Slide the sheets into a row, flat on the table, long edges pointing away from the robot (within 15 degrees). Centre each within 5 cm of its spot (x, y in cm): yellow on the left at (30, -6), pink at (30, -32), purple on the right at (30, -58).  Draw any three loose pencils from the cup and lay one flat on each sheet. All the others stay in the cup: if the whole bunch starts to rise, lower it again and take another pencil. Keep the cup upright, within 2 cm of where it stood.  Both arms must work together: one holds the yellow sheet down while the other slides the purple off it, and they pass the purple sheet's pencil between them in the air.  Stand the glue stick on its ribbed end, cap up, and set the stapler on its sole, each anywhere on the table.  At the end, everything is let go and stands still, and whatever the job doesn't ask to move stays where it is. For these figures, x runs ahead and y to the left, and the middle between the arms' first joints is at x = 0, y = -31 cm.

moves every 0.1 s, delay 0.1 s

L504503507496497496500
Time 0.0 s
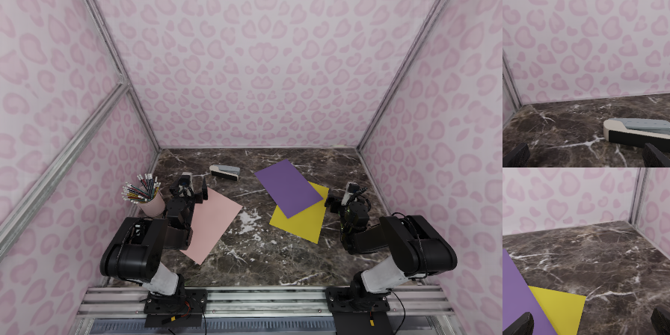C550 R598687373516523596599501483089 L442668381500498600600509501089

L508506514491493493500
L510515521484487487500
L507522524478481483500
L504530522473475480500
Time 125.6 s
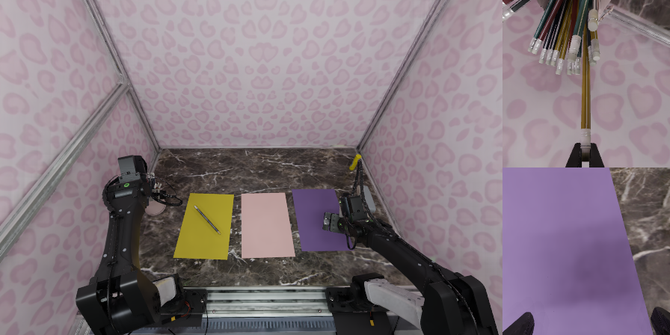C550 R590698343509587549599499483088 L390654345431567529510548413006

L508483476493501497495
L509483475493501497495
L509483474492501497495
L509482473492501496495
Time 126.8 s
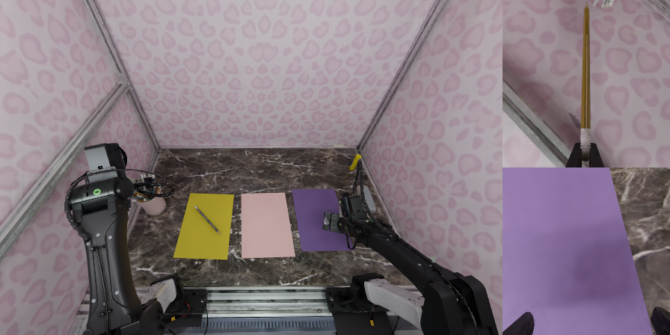C550 R590698343509587549599499483088 L394625331428560536521568430006

L541528506534483485495
L547532511532485484495
L548533512530485483495
L548535509527484482495
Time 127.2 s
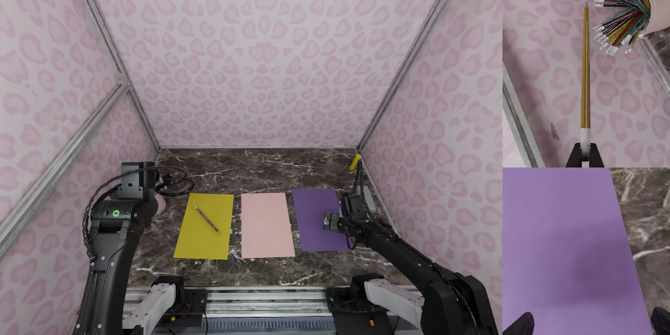C550 R590698343509587549599499483088 L410631334434555552537583458006

L547538507524485482495
L548540505521485482495
L548541504519486482495
L552542503518486482495
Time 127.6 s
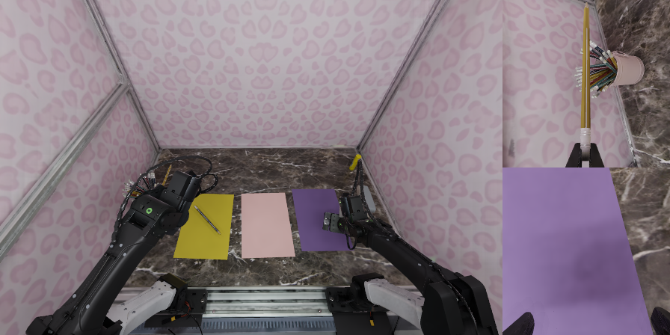C550 R590698343509587549599499483088 L430640340444554563556581481006

L554543502518487481495
L558546500517487481495
L560548498516488481495
L564548496516489480495
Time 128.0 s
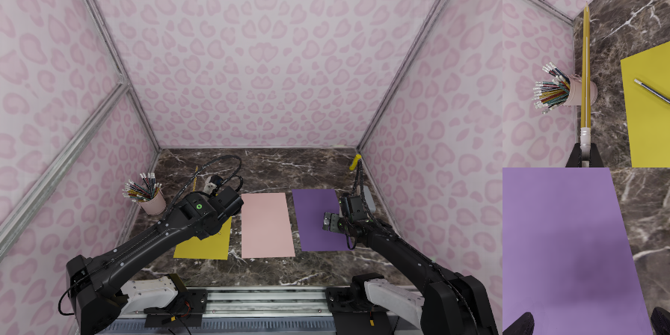C550 R590698343509587549599499483088 L453654343451555568572569495006

L566549495516489480495
L568551493514490480495
L569551492513490479495
L571547491513490477495
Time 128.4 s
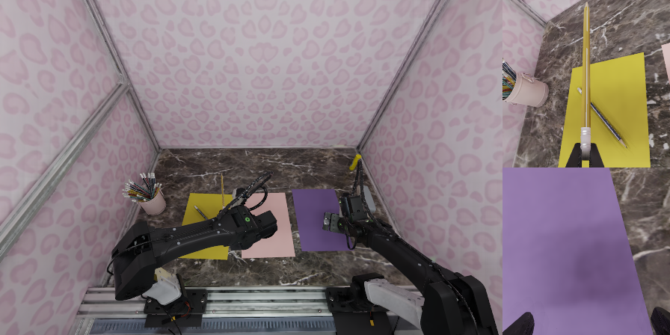C550 R590698343509587549599499483088 L478670341459556573585553507006

L573547489511490476495
L571550485509490476495
L569553483507490477495
L559553482505489478495
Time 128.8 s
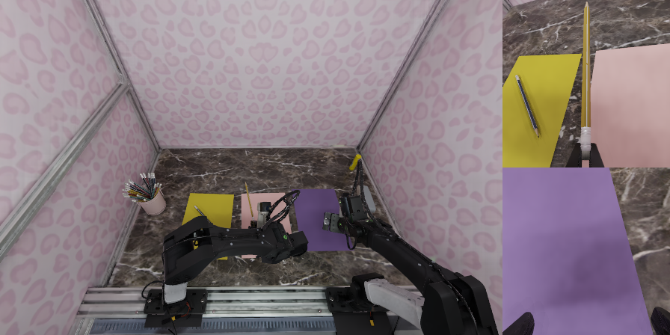C550 R590698343509587549599499483088 L506685339470556577595526518006

L552552483503489480495
L531549486502489485495
L516547489501491491495
L498539492499493499495
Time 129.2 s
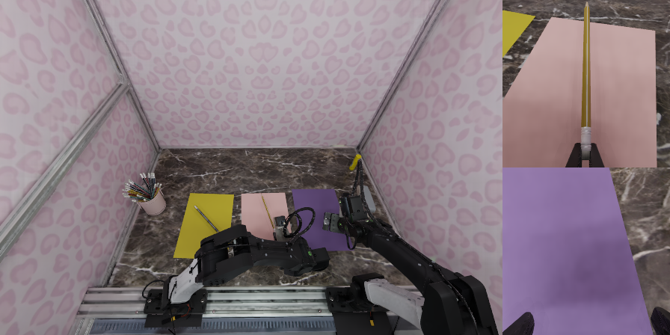C550 R590698343509587549599499483088 L525699335478558578596500527006

L490532494498496504495
L487522495498498507495
L486515496498500508495
L484514496498500510519
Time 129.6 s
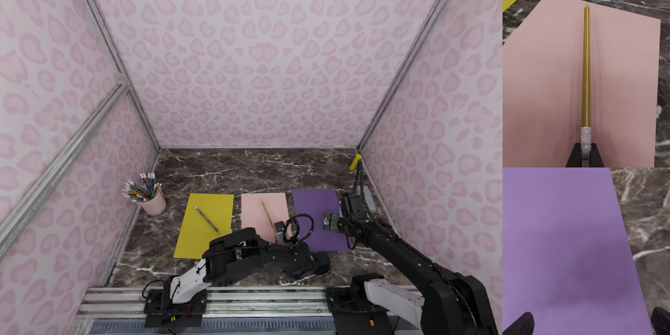C550 R590698343509587549599499483088 L528706334478559578594492532006

L483513495497500511519
L482513495497501512515
L482513495497501512500
L482512495497501512500
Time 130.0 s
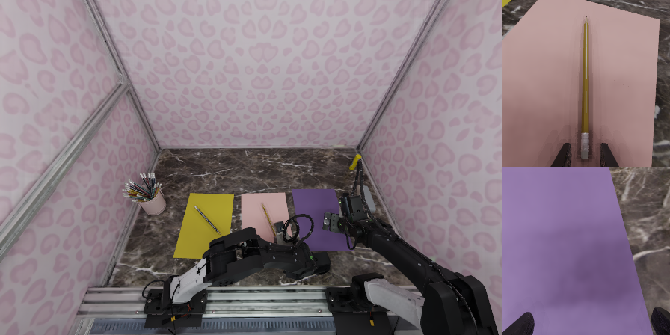C550 R590698343509587549599499483088 L528706334478559578594492532023

L485509496497501510500
L490505497498500507500
L494502498499500504500
L496502498499500503500
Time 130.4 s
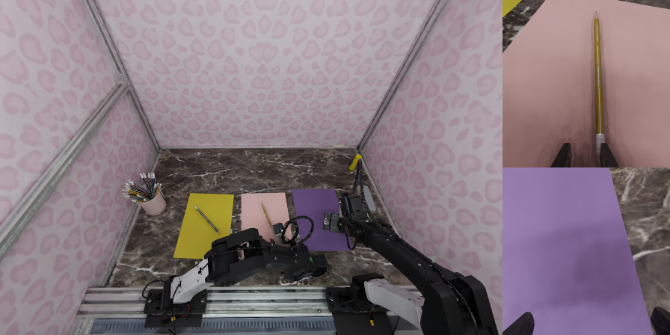C550 R590698343509587549599499483088 L524708333474559577595499532023

L498502499
hold
hold
hold
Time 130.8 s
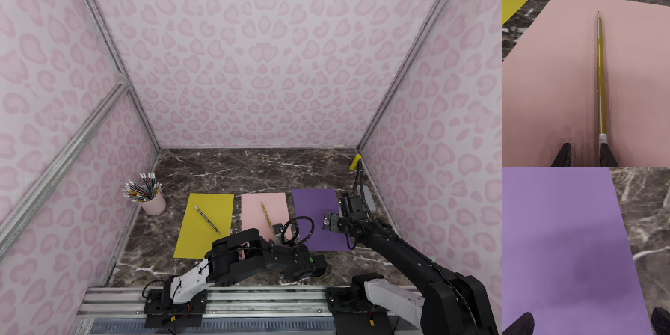C550 R590698343509587549599499483088 L523708333473559576595502532023

hold
L500488499
L500475499499500500500
L489466502495501500500
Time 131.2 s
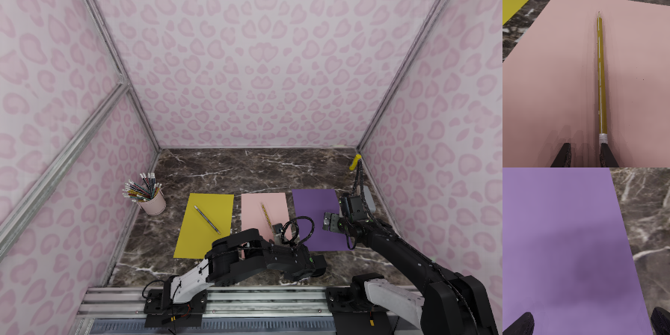C550 R590698343509587549599499483088 L523708333472559576595503532023

L481458505492500498500
L461451511492500496500
L443449518493499496500
L430454520494499497500
